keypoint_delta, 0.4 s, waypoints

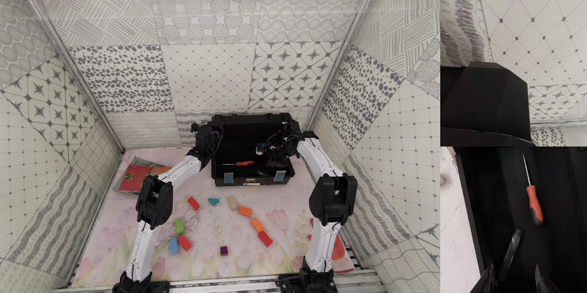R 228 683 559, -42 86 27, 17 -22 96, 42. L -5 552 698, 32 -5 95, 0 -100 -5, 4. Camera 859, -1 72 69, 100 1 0

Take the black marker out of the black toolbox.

R474584559514503467533532456 L500500500500505500500496500
